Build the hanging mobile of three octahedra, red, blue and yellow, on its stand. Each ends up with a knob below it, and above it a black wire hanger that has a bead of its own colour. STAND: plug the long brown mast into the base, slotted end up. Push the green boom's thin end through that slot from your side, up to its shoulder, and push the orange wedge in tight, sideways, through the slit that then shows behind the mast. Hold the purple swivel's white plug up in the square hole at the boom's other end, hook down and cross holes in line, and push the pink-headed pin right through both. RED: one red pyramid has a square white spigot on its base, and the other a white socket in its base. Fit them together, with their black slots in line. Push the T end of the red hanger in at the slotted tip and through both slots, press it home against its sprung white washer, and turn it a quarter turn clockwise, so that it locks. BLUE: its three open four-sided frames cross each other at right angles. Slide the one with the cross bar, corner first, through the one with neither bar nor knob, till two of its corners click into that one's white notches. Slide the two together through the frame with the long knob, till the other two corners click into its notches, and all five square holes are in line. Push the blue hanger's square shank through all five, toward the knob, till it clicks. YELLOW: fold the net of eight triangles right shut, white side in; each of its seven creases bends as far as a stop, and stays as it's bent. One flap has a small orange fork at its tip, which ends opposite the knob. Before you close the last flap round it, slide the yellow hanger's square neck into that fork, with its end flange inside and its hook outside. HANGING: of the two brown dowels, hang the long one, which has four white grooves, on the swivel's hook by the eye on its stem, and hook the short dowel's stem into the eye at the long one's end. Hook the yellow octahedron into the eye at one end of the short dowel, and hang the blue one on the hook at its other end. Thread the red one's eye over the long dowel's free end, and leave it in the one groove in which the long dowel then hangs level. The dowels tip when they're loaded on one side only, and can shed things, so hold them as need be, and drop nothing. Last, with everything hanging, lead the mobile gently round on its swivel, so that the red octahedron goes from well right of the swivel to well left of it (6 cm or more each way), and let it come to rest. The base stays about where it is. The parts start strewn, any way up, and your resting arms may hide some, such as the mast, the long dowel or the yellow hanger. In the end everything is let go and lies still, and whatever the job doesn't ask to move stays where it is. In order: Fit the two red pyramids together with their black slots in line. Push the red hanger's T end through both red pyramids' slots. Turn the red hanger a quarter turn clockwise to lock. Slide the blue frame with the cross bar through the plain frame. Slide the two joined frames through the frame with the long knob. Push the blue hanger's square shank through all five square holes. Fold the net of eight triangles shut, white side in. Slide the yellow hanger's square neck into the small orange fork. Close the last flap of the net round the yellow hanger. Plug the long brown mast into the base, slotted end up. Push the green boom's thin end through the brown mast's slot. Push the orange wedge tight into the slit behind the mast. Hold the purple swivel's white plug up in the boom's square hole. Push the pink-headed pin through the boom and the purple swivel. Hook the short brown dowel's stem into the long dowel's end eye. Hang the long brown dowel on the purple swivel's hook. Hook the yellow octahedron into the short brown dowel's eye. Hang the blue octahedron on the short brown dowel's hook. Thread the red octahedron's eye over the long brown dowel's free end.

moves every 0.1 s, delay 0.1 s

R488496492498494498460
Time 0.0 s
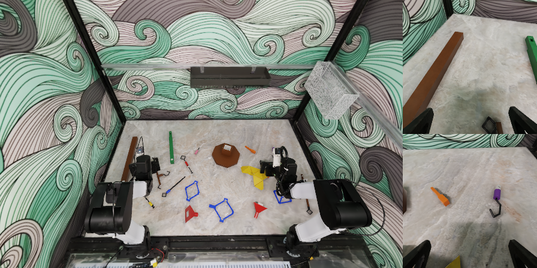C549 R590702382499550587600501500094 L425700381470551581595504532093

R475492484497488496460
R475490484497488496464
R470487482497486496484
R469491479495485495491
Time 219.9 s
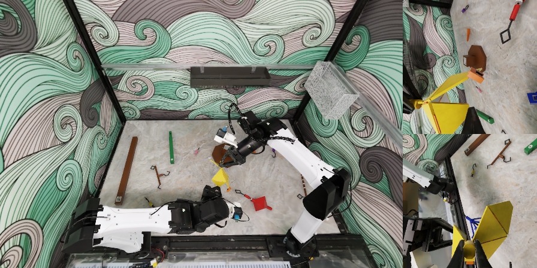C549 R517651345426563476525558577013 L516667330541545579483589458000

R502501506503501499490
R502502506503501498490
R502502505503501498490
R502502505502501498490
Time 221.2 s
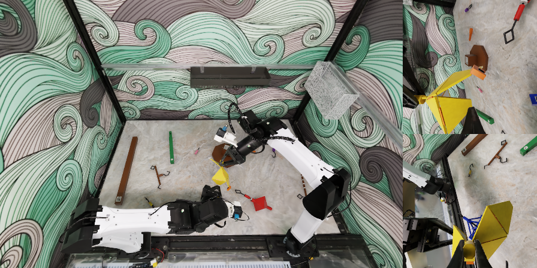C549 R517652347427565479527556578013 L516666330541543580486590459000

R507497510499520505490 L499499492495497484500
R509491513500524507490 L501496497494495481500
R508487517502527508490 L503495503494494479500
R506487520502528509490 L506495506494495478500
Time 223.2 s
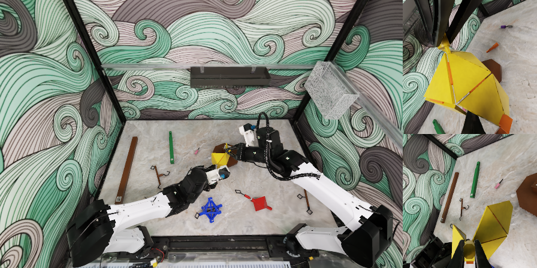C549 R526650362429550549568568529012 L513666355552530580548567444000

R500498502 L509489496503503497500
R501501503500500501490 L507496484502503497500
R497502506497498505490 L500498482500506492500
R494501510495496510490 L492498482497510487500
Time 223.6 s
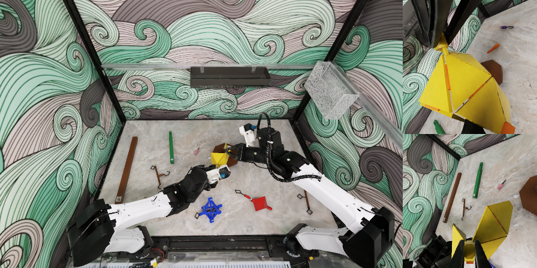C549 R525650361427549548566569531012 L513666354552530580548568444000

R490500514493495515490 L487495491495513481500
R489502518491494518490 L487493497493516479500
R487501517490493519490 L490493500492519478500
R486499516490492520490 L494490499492522477500
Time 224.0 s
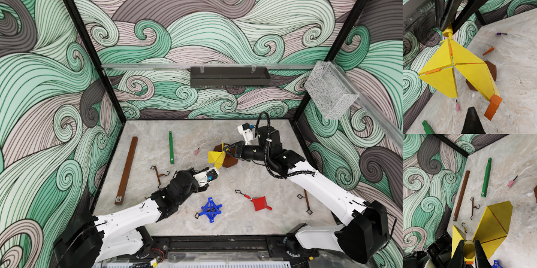C549 R522651364419542541555579528012 L505668353561526575553557437000

R486498515490491521490 L497488498493524476500
R486497514490491521490 L499487496493526475500
R487497514490491521490 L501486496494526475500
R487496514490491521490 L501487497494527476500
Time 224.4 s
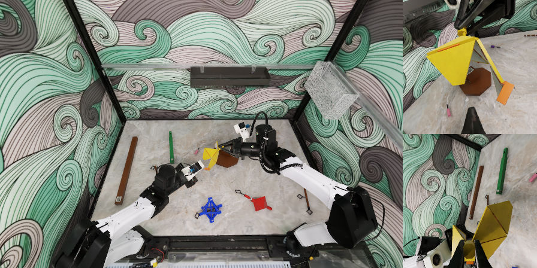C549 R518652368409529530536591521013 L499668357574519564555538426000

R488496515491492521490 L501485497495526476500
R489496516491492521490 L500481498496526476500
R491495515491493521490 L502478499497525477500
R492494515491493520490 L503475501498524478500
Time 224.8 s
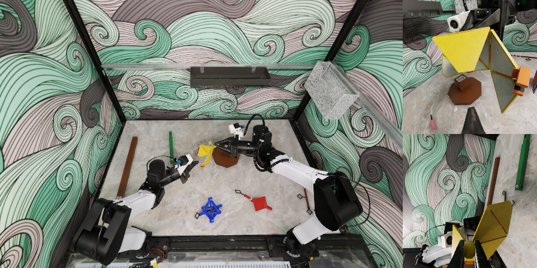C549 R513653372403512520515598513013 L496669361586507550548517414000

R496493511495496515490 L507470507501519483500
R500492508498498510490 L509466512505514489500
R503492506500500505490 L508470509507509494500
R504496507 L507477508505506497500
